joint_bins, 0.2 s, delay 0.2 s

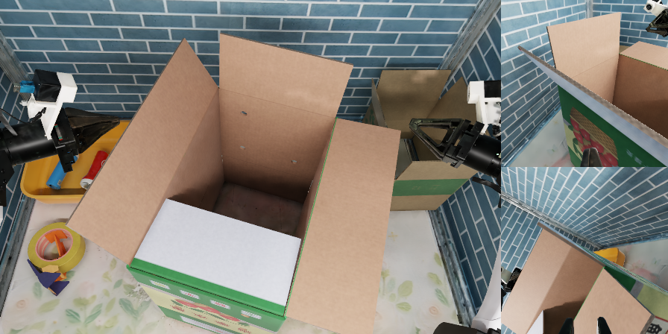R joints -26 94 109 -49 -75 24, 390 -314 453, 61 78 -14, 37 -43 -82, 17. L joints 9 92 113 -47 69 25, 376 200 476, 45 -88 -17, -89 -46 0, 0. Camera -5 5 963, 52 -5 -85, -2 -100 4

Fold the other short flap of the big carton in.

148 144 135 158 148 104 0 126 127 121 131 129 127 1
